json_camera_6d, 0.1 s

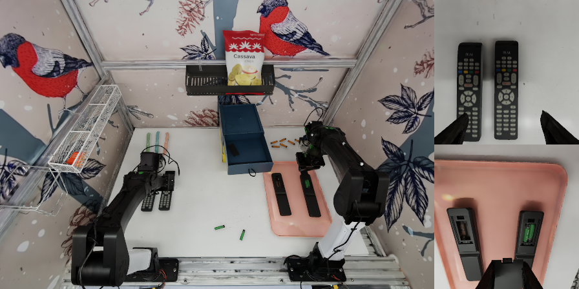R 383 108 886, 3 58 81, 100 -1 -2, 31. L -238 167 866, 0 23 97, 100 0 0, 80. Camera 880, -1 -64 -77
{"right": {"position": [0.383, 0.108, 0.886], "rotation": [0.002, -0.815, 0.580, 1.000, -0.015, -0.025], "gripper": 0.031}, "left": {"position": [-0.238, 0.167, 0.866], "rotation": [-0.001, -0.974, 0.228, 1.000, -0.002, -0.005], "gripper": 0.080}}

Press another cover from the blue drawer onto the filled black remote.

{"right": {"position": [0.402, 0.116, 0.905], "rotation": [0.006, -0.852, 0.523, 1.000, -0.005, -0.020], "gripper": 0.023}, "left": {"position": [-0.238, 0.168, 0.867], "rotation": [0.000, -0.973, 0.229, 1.000, -0.001, -0.007], "gripper": 0.080}}
